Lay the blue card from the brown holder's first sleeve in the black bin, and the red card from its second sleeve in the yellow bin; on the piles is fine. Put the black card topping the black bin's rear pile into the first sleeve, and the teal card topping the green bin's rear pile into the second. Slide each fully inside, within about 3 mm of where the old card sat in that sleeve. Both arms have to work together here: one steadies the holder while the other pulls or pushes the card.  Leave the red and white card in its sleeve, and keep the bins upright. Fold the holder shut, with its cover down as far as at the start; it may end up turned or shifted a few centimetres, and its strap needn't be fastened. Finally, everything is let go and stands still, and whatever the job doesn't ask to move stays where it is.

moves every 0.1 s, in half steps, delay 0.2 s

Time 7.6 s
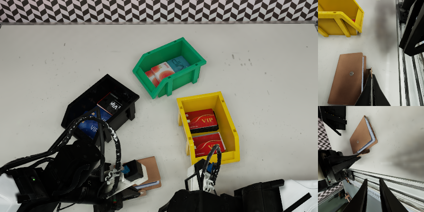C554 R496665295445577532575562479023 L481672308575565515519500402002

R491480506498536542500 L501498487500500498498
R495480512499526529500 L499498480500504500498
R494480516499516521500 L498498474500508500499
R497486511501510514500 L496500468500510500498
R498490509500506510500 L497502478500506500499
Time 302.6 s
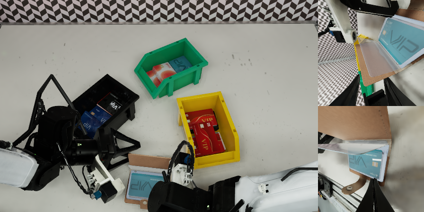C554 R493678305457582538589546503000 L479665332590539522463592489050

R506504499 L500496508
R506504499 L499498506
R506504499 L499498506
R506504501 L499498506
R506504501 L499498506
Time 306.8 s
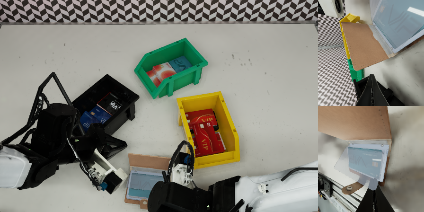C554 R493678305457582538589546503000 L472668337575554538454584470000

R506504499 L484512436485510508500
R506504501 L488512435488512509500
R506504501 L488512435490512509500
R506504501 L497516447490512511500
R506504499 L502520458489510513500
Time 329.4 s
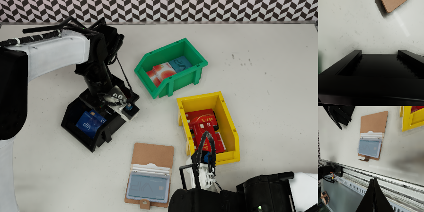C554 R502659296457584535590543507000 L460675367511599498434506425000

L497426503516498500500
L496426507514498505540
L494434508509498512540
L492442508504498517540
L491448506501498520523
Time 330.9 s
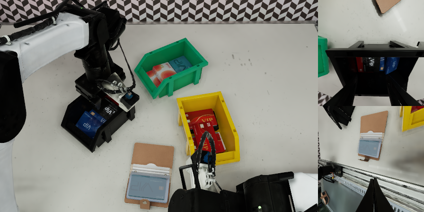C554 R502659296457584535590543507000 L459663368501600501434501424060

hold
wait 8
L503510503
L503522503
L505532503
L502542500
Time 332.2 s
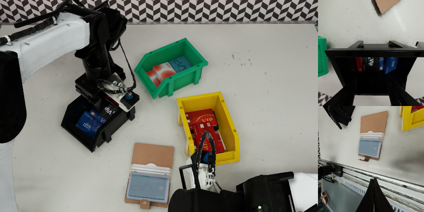C554 R502659296457584535590543507000 L459663368500600501435501424060

L502538500500500500500
L502536500
L502536500
L501536498
L501536498
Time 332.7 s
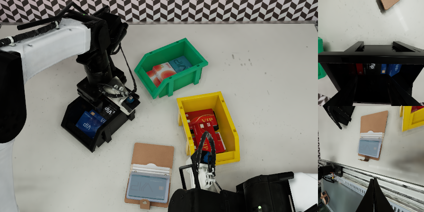C554 R502659296457584535590543507000 L459666368501600503435503424060

L501534496
L501534496
L501538494
L498538492
L499534494
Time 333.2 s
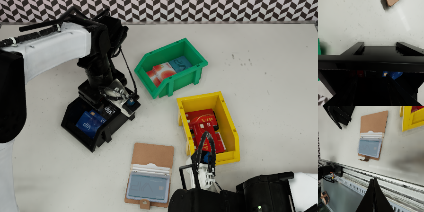C554 R502659296457584534590543507000 L459669369502600504435504424060

L499530494494500501500
L499526494494500501500
L498526492494500501500
L498526490494500501500
L498526490492500502500
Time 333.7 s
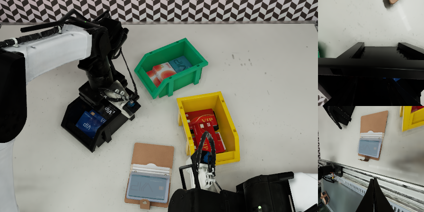C554 R502659296457584534590543507000 L459670369502600505435505424060

L498522492494500501500
L501514496
L501504498
hold
hold
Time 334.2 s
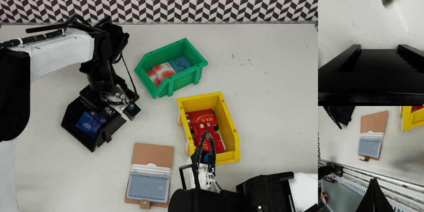C554 R502659296457584534590543507000 L459673368501600502435502424060

L501504498
L501508498
L502510500
L502512501
L502514501
L502516500
L502512500
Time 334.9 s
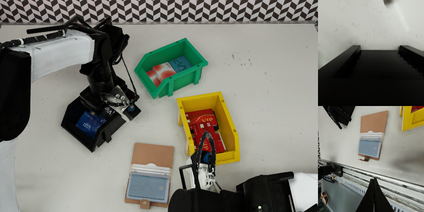C554 R502659296457584534590543507000 L459675368501600502435503424060

L502508500
L502508500
L500508500
L500508500
L500508498
L500508498
L500508498
L500508498498500500489
L500508498498500500489
L499508496498500500493
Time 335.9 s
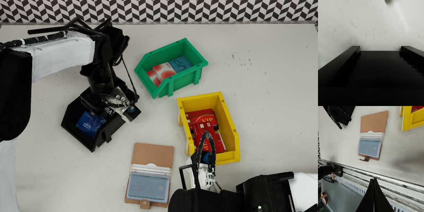C554 R502659296457584534590543507000 L459675368501600503435503424058

L499508496
L497508497
L497508495
L497508495497500503507
L499508494
L497508495
L499508496
L499508496
L500508498
L500508498
L499508496
L500508498
L500508498
L500508498
L499508496
L500498500500500500500
L500488502504500499500
L501478504506500499500
L501468506507500496500
L501454504511500495500
L503440503515500492500
L502426501518500491500
L505416503522500490500
L505412503520500491500
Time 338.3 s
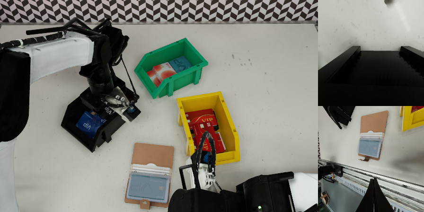C554 R502659296457584534590543507000 L459674368502600504435504424053

L503416503515500494500
L502420500511500495500
L500418498507500496500
L502422501509500496500
L503430503511500495500
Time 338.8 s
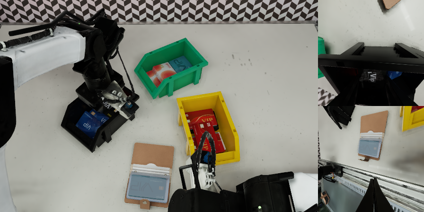C554 R502659296457584534590543507000 L459667367505600509435510425053

L502442501509500496500
L502448501509500496500
L503448503509500496500
L503448505511500495500
L503454505509500496500
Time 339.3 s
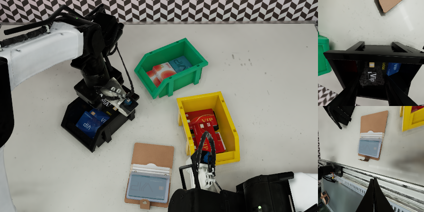C554 R502659296457584534590543507000 L459664367505600509435510425053

L503470503508500498500
L500490502
L500504498
L498506500
L498506500
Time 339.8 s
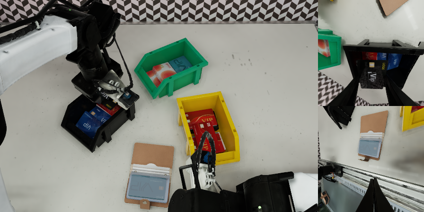C554 R502659296457584534590543507000 L459657368507599514435515425053

L499506502
L499506502
L499506502
L499506502
L499506502
L498506500
L498506500
L500506500
L500506498
L500506498
L500506498
L500506498
L500504498
hold
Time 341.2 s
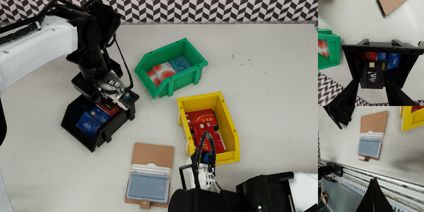C554 R502659296457584534590543507000 L459657368506599514435514425053

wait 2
R499498486 L501492487498496499500
R497498470 L504482474496490499500
R494496460 L508472465494486499500
R499494463501506498500 L509462459493484498500
R504496483503510497500 L527462450495480497500
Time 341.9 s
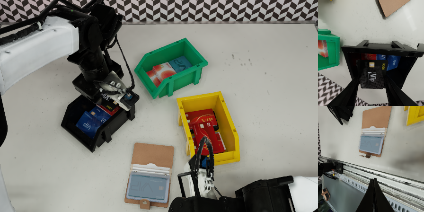C554 R500659291456584532589544509000 L460657366506599512437513424053

R508498500503510497500 L545462448497474495500
R512500514505510497500 L564464443499472494500
R512502514505508497500 L566468443497470495500
R510500514505506497500 L565470445497468495500
R509500512505506497500 L564470451497466495500
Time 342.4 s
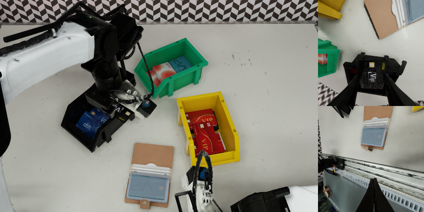C554 R499658286456584531589544508000 L469656356504600506445508417053

R507500511505504497500 L553486446496460493500
R504500509 L538506437492456494500
R501500506 L518512448493462496500
L518514446492462494500
L528508444495460489500
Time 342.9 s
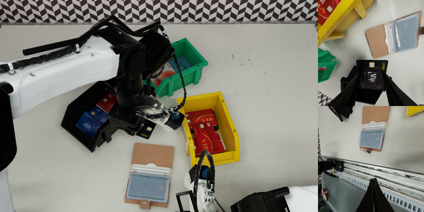C554 R500659288458584534590543507000 L480658343502600503461503408053

L528502452497466486500
L528506454497472486500
L526510465499478486500
L521504476501484485500
L521504476501488485500
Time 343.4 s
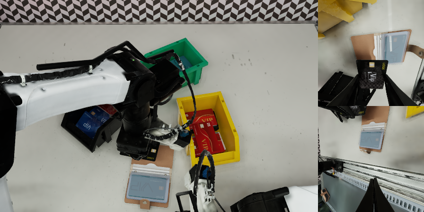C554 R500659288458584534590543507000 L482665332500600498478498402053

L522500480503488485500
L523500478503490487500
L522494482503492487500
L520494491503494487500
L516494496503496487500
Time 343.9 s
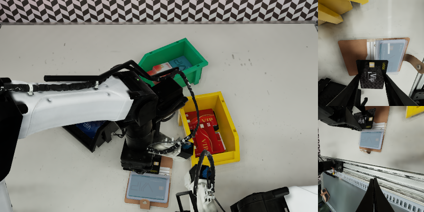C554 R500659288458584534590543507000 L483671326501600497485497401053

L514494497503498489500
L516494496502498489500
L516494496503500489500
L516496496502500489500
L512496497502500489500
